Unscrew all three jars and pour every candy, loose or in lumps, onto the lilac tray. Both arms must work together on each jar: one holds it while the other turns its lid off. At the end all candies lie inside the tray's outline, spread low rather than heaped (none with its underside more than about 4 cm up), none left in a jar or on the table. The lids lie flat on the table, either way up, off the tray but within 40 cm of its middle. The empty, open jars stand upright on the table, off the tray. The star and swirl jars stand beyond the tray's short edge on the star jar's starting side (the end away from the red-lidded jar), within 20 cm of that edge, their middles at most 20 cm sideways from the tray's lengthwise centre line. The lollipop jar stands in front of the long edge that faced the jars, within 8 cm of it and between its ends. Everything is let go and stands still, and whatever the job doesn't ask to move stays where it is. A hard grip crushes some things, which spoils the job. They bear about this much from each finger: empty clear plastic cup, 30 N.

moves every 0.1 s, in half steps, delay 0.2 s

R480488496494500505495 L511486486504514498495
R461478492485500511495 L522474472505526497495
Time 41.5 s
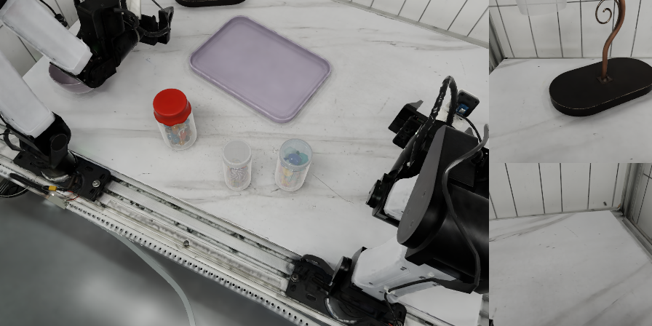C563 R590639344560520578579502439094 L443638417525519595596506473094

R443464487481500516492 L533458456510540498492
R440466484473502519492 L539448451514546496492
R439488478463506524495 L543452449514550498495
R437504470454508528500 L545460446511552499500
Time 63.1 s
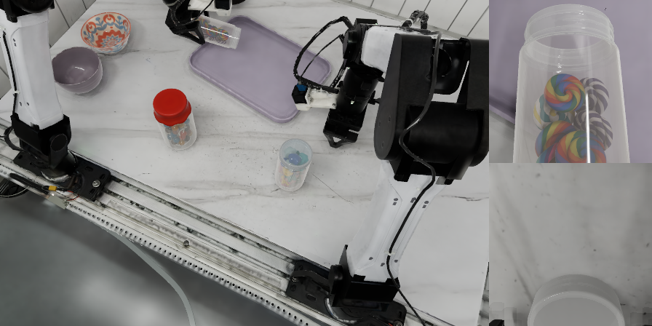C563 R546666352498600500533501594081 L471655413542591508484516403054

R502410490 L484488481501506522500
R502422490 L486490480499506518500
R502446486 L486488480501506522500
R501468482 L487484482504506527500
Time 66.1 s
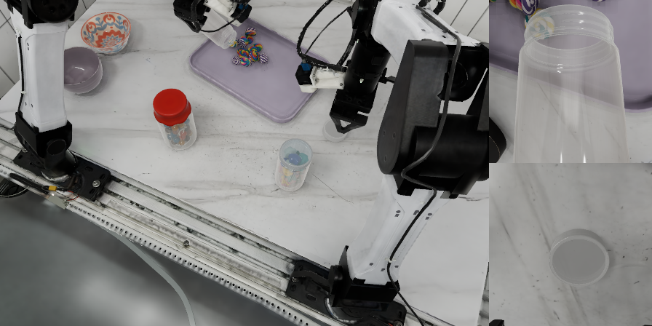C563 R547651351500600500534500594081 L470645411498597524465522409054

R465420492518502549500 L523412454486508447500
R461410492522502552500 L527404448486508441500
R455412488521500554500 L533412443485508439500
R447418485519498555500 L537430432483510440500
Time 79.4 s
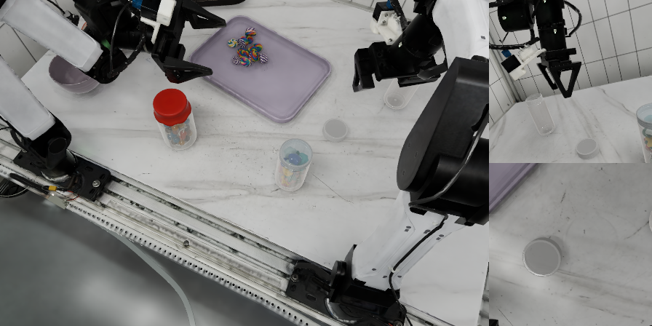C563 R557633355491598520598505518087 L484615361596491474477527406088

R453468440497512488500
R451470441498514490500
R451470441498514490500
R453472442498514490500
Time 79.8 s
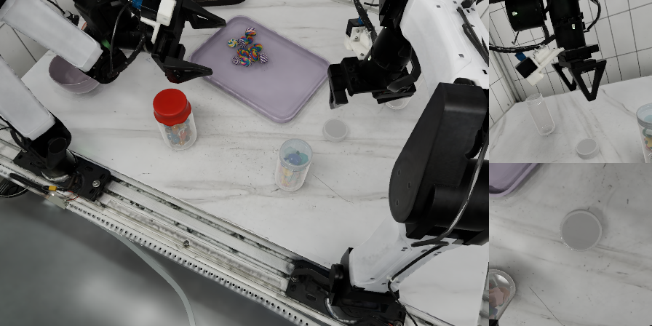C563 R545634346494599512598504517087 L484615361596491474477527406088

R453472440498514490500
R453474442498514492500
R457474445498514492500
R475474461503514492500
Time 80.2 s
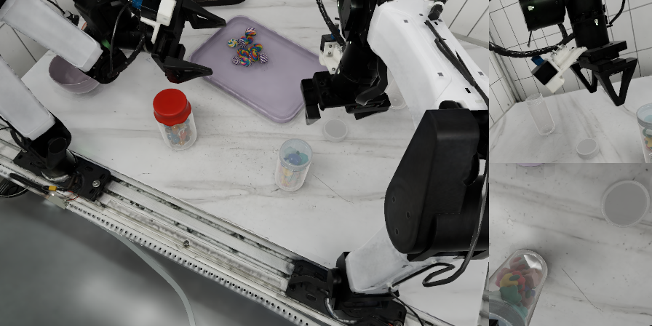C563 R534635337496600505599503516087 L484615361596491474477527406088

R483474468503514492500
R487474473506512493500
R487474473506510493500
R489472476506508495500
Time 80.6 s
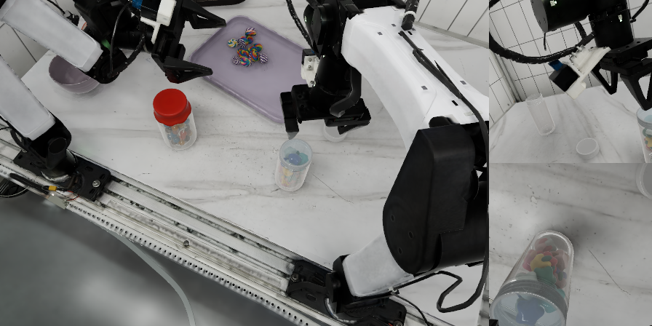C563 R526635330498600499599502513087 L484615361596491474477527406088

R495472480506508495500
R500472485509508496500
R500472485509508496500
R500472487509506496500
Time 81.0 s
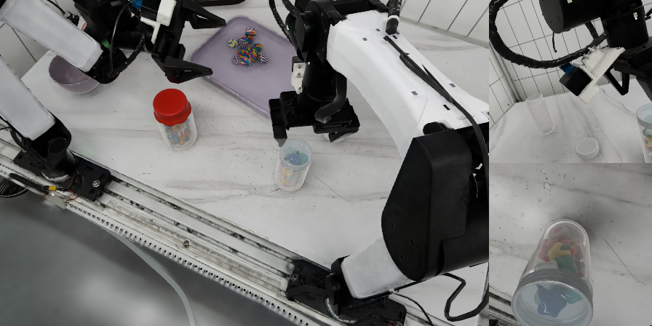C563 R522636327499600496599502512087 L484615361596491474477527406088

R499472487509506496500
R501472488509506496500
R507472490509506496500
R511472495510506498500
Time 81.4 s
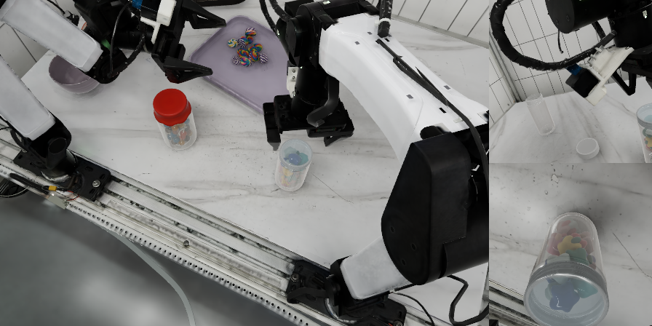C563 R520636325499600495599501511087 L484615361596491474477527406088

R514472498512504497500
R513472499512504497500
R513472499512504497500
R513472500512502497500
